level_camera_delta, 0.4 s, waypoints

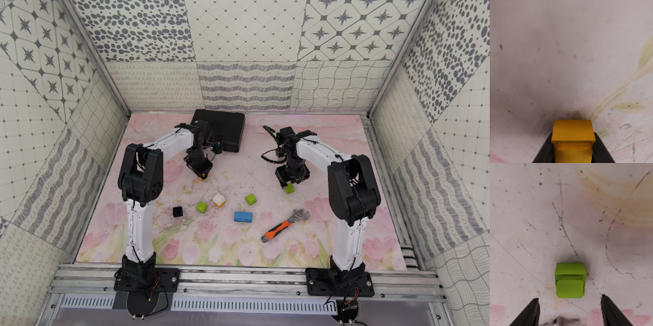R 151 847 490, 0 100 -1, 94 0 34, 58. L -194 880 555, -1 100 -2, 71 -1 -71, 31. Camera 898, -2 82 57, 100 2 0

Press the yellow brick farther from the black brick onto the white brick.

R500500500500500500499 L516438478500497500469
